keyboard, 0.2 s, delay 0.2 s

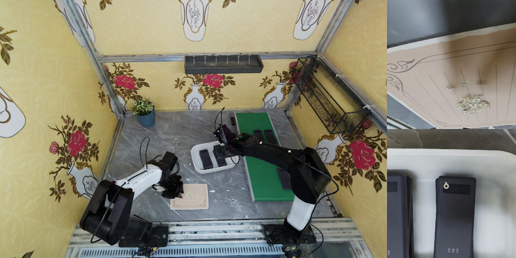R 137 764 480, -9 89 45, 98 -1 22, 61. L -74 822 285, 40 91 -12, 26 1 97, 19. Camera 871, -1 77 64, 100 2 0

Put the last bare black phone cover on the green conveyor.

R> a11 r1 s6 q1
